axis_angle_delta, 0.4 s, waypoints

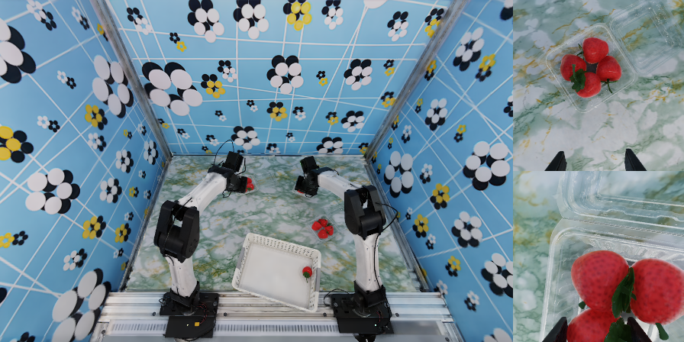R 492 -159 27, 36 8 -93, -28 -94 -19, 46. L 435 148 128, 43 -16 -89, -18 -98 9, 46. Camera -108 68 900, 64 0 -77, 1 -100 0

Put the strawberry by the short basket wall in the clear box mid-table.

right position: -4.2 0.2 6.5; rotation: -0.52 0.11 0.85 9.0; gripper: 4.5
left position: 0.0 0.0 0.0; rotation: 0.41 0.91 0.03 0.1; gripper: 4.5
